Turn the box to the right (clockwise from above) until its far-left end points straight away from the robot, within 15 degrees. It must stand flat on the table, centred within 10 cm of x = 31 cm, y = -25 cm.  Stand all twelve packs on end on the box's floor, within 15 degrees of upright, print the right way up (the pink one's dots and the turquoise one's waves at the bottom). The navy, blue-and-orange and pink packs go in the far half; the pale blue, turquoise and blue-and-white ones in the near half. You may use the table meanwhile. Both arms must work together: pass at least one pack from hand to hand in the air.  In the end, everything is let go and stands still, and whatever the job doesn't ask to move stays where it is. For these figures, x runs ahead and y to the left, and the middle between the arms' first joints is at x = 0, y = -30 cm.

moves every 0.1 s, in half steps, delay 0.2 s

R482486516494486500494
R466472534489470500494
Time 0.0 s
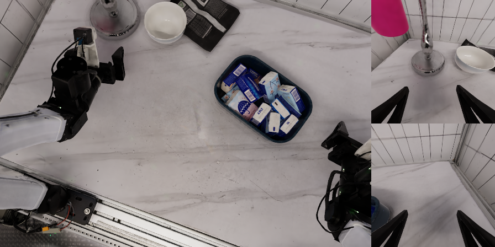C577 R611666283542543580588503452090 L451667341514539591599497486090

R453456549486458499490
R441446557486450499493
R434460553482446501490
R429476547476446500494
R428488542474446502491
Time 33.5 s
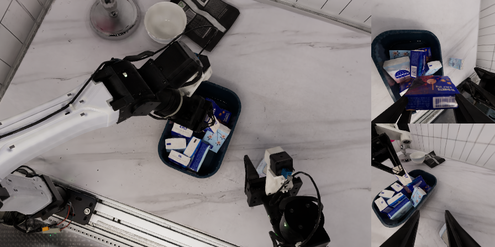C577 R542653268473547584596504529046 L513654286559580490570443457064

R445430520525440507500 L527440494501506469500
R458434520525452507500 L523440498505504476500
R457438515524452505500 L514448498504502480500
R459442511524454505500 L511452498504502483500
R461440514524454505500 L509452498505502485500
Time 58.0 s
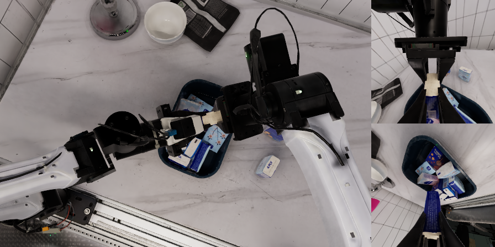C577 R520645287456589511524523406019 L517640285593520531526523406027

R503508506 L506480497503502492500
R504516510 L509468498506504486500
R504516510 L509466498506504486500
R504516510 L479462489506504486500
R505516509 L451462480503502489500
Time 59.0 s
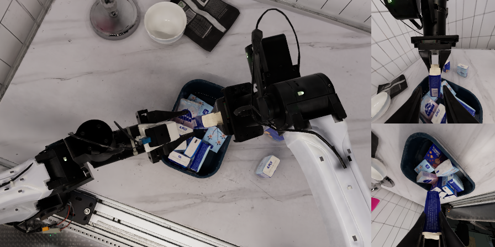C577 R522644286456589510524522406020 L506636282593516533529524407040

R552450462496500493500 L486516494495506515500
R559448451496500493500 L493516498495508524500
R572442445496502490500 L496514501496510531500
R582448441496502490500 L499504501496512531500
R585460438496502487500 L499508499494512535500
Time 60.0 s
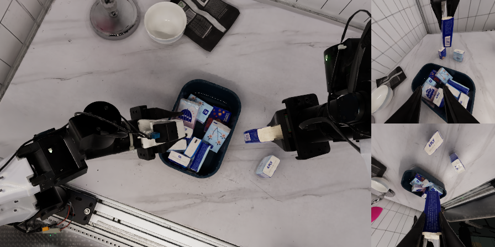C577 R548634275467594506520514403020 L503642282586545526515527405040

R557494450495500491500 L497502497495510524500
R554504450495500491500 L493510495493510525500
R554520450493498490500 L490516495493510528500
R565530443492500488500 L493514498493510534500
R566540453498500489500 L492512500493512534500
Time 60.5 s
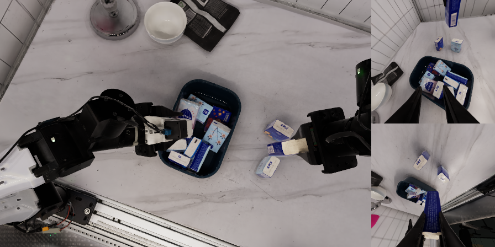C577 R560637268472596501519507402020 L502645283577560520505526404040

R560550461500500489500 L489512500494510535500
R551558467502498490500 L486518499494510538500
R545564478502498490500 L483518499493510539500
R542568483505498490500 L483518499493510539500
R539570486506498492500 L482516498493510539500
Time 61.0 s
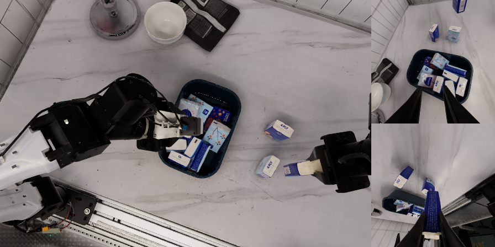C577 R572649259476597496517500401020 L503647284564575514494523403040

R529544493509498492500 L482512495495506530500
R526546498509498492500 L480514496494508532500
R521554499509498492500 L479518495494510541500
R516548494506498495500 L486512497494510535500
R513544496506500495500 L483516494493510539500
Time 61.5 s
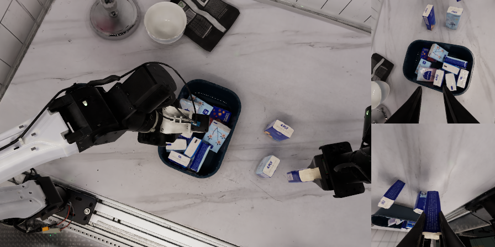C577 R577663257479598495518499402020 L502650286549587510486519403040

R510542505507500496500 L476518489491512546500
R506548503 L479518492491514552500
R506548500 L478520491492514551500
R504540502 L469518487491510546500
R504526499 L465518486491510549500
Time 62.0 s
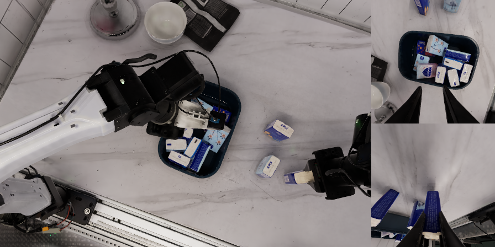C577 R578672256481598497518501402020 L503653288527596505476512404040

R504514499 L468516489491512552500
R502506496 L471512489491510541500
R500506492 L468514486490508531500
R499506490 L467510482492504521500
R500506489 L475510485495502515500
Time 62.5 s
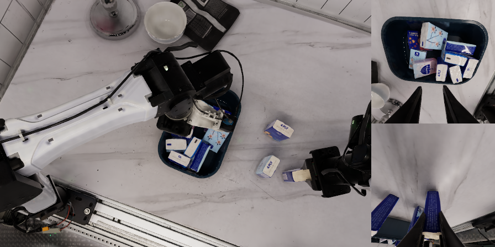C577 R578675257481598499518503402020 L502657289506600502469503405040

R499504490 L481514488495502513500
R499502493 L482518487495502513500
R499500496 L484518485494502511500
L484516485494502511500
L486512485494502511500
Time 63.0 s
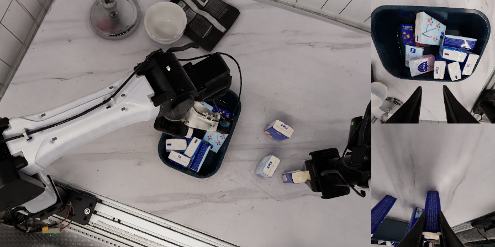C577 R578676256481598498518501402020 L500658289503600502469502405040

L486510485494502511500
L486510485493502510500
L488506487494502508500
L488504487495502507500
L489502488495500507500
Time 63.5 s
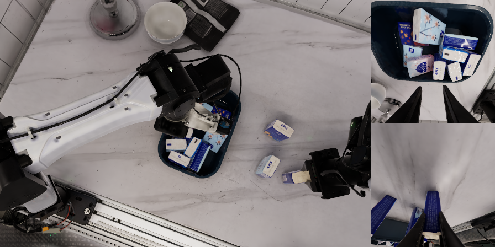C577 R578676256481598498518501402020 L500660289501600501468501405040

L492502491
L493502495
hold
hold
hold
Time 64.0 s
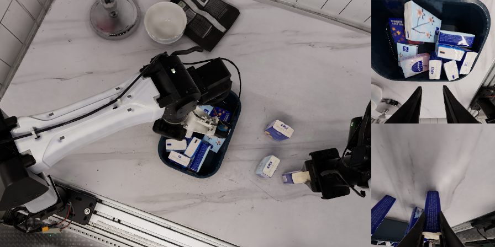C577 R578676256481598498518501402020 L498660287498600499468498405040

L503498500
L503498500
L503498500
hold
hold
L503498500
L501498501
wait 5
R500500500500500500523 L503502497501504499500
R500500500500500500523 L504508496501508499500
R500500500500500500514 L505516493501508499500
L502522493501508499500
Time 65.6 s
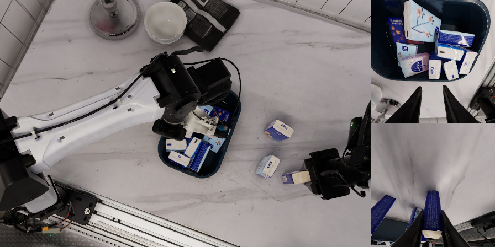C577 R578676256481598498518501402041 L499660287498600499468499405040

L499526493501508501500
L499524496500506500500
L500522500
L499524499
L497524497
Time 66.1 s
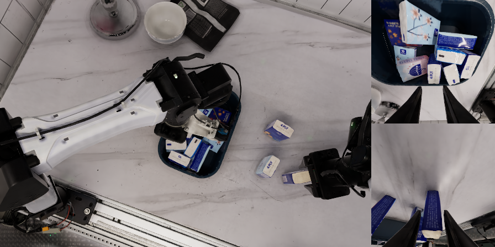C577 R578676256481598498518501402042 L499663286499600499466499406040

L496518498
L496514498
L496510498
L496510498
L494510497
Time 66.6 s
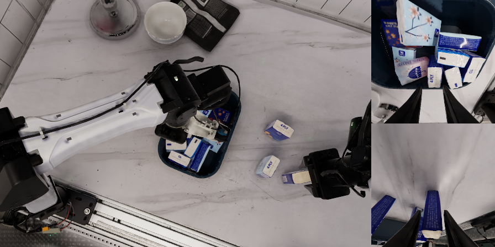C577 R578676256481598498518501402042 L500665286499600500466500406040

L494510497
L494508497
L499504499
L499502499
hold
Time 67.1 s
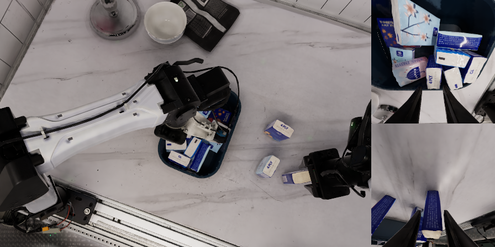C577 R578676256481598498518501402042 L499666286499600499465499407040

L500512500
L500518500
L500522500
L501520501
L503518503
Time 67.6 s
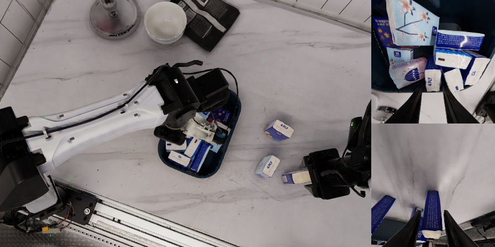C577 R578676256481598498518501402042 L498668286498600499464498407040

L503520503
L503522503
L503520503
L503514503
L501510501
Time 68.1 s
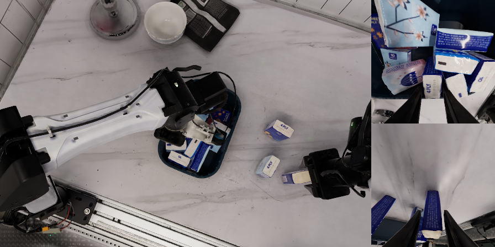C577 R578676256481598498518501402042 L499671286499600499464499407040

L500506500
L500506500
L499506501
L499506501
L497504500
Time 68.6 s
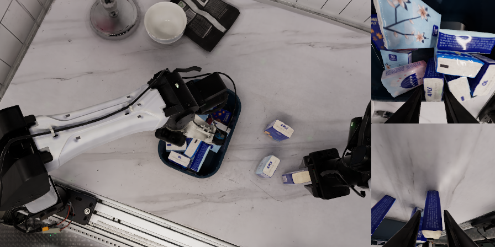C577 R578676256481598498518501402042 L499672286499600500464499407040

hold
hold
hold
hold
R500470500 L500498500501500501475
R500440500 L500498500501500501475
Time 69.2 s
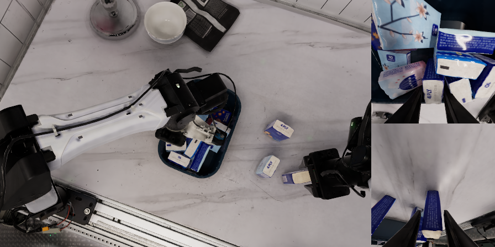C577 R578676256481598498518501402042 L499673286499600499464499407040

R503432503 L500498500500500500486
R501414504 L500462500500500500495
R499408496 L500424500501500501495
R499430493 L501396501501500499495
R498458491 L500388500501500499505
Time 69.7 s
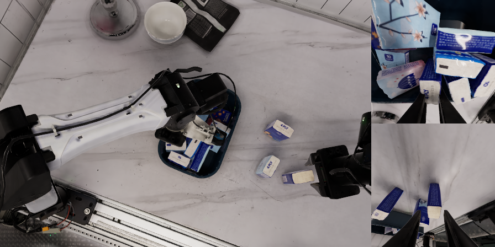C577 R579664257481598499517502402042 L499670286498600499464498407020

R496484487 L490408495
R498494491 L486418491
R500494500 L486428491
R501494501 L463436499
R501494504 L442444508
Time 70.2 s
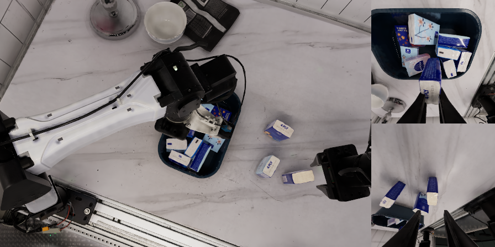C577 R578659256481598497517500402042 L500654287499600500464499407020

R503496506 L417464514
R503496506 L403470522
L400478521503500497500
L410486523504502496500
L417492525505502493500
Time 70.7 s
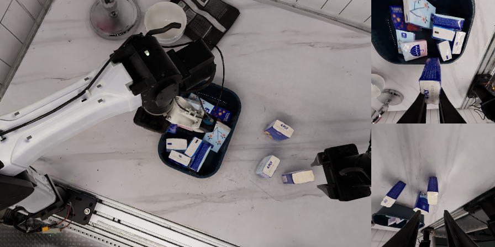C577 R578658256481598497517501402042 L486650289496600497466496406020

L420498528506504492500
L425510528506504492500
L432522527509506492500
L441532527509506492500
L455542525509506492500
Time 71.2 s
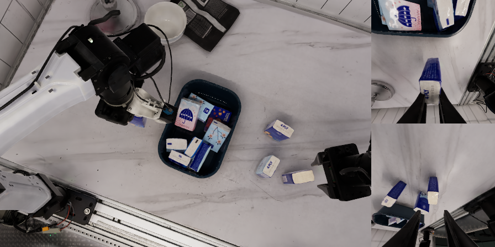C577 R578658256481598498517501402042 L468654293496600495469494405020

L471544524510506491500
L484538521512506492500
L496532520512506492500
L503522521513504491500
L505518520512504492500
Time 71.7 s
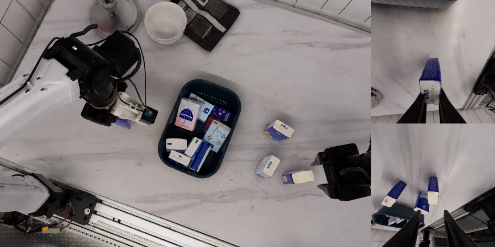C577 R578658256481598498518501402042 L460666294495600494468493406020

L504510516510502493500
L504506513509502495500
L502508511507500496500
L501508510507500496500
L500510508506500497500
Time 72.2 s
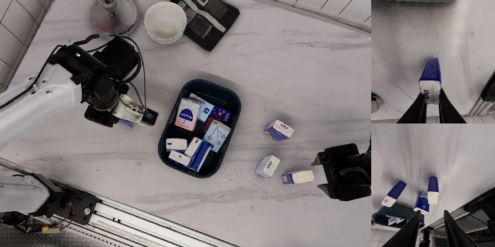C577 R578658256481598498518501402042 L460670296498600497466496406020

L500512508
L500512508
L500508508
L500502508
L500500508
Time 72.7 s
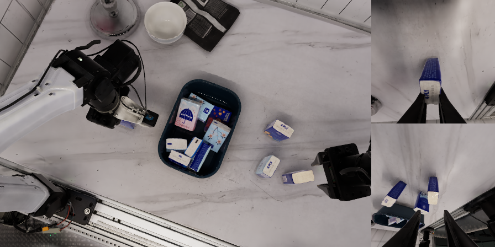C577 R578658256481598498518501402042 L460673296498600498466497406020

L498498507
L497498506
L497498506
L497498506
L497498503
hold
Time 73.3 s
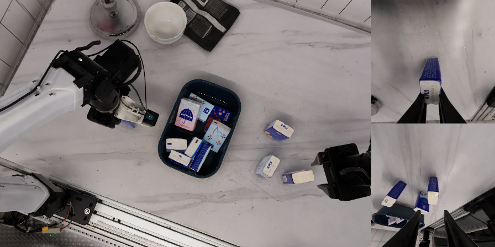C577 R578658256481598498518501402042 L460673296499600499466498406020

hold
hold
L500500500501500499523
L500498500501500499523
L500498500501500499514
hold
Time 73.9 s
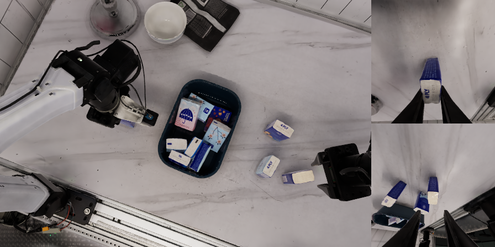C577 R578658256481598498518501402042 L460673296499600499466498406042

L501496501
L501496501
L501460501
L500424500
L501412501
L500420500
L504450480494488503500
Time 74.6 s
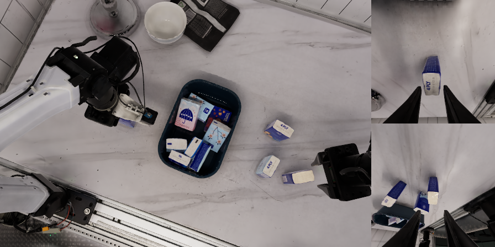C577 R578658256481598498518501402042 L461665298501600502466502406042

L513468467491476502500
L527478459494462500505
L541482456499454496505
L548484455500446492505
L550488457500440492500
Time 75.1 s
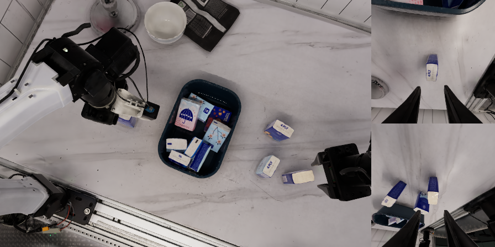C577 R578658256481598498518501402042 L464659294500600501478501403046

L550492457500438492505
L550496457500438492500
L551498458500436492505
L551498461500436492500
L550498462502436490500
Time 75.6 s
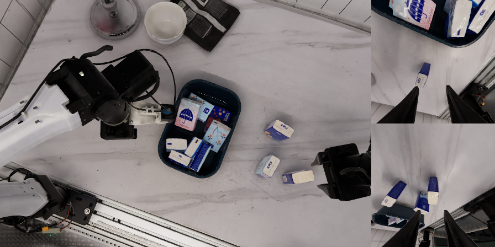C577 R578658256481598498518501402042 L472657285503600503509503400053

L551496464503436492500
L550496465503436492505
L551496467503434492505
L554496470506434492506
L558494471506434492500
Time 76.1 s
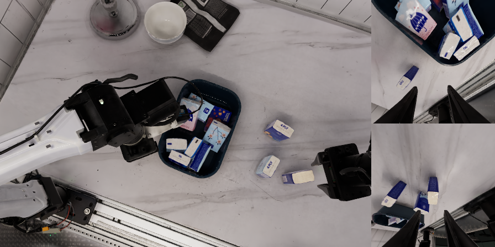C577 R578658256481598498518501402042 L481657276505600505542502409059

L559494473506436492505
L560496474506434492500
L558498474506434492500
L555498474507438493500
L543498485506452495500
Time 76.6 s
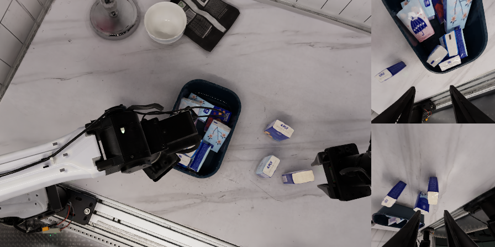C577 R578658256481598498518501402042 L490656269507599509570502429065

L537498487507456496506
L534500490507460496506
L534500487506464497500
L530502488506468497500
L523506495506476500500
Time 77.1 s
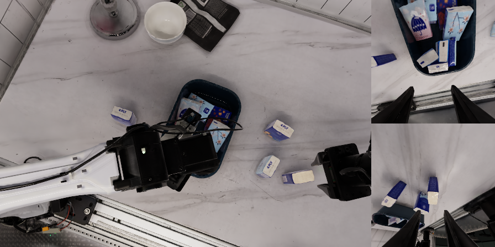C577 R578658256481598498518501402042 L496656264507599512585500448070

L517512501506484500500
L515518505506490500500
L514520506506492500500
L511522503504494502500
L507522502504496504500
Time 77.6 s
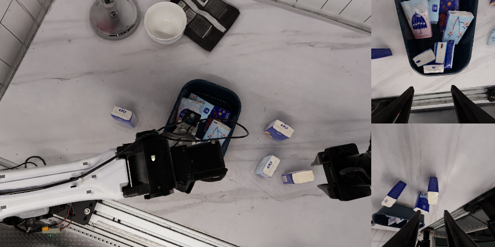C577 R578658256481598498518501402042 L498657264508599513590499457070

L506520503504498504500
L504516502504498504500
L504516502504498504500
L503516503504498504500
L503514503505498506500
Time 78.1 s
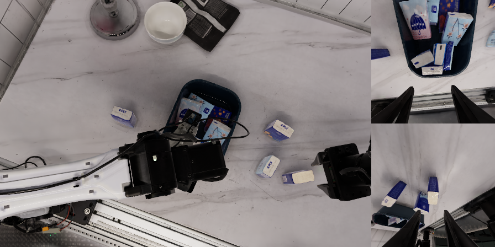C577 R578658256481598498518501402042 L499658264508599514590498457070

L501512501504500504500
L503508500
L501502501
L500500500
hold
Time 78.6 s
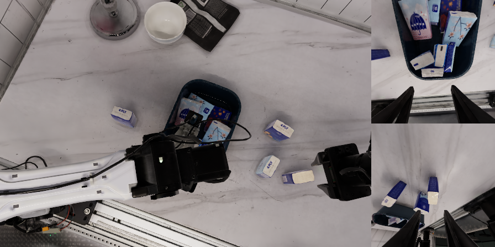C577 R578658256481598498518501402042 L499659264506599515591501458070

hold
hold
L499502501499500499500
L498502504497500494500
L500502506495502491500
L502498509493502487500
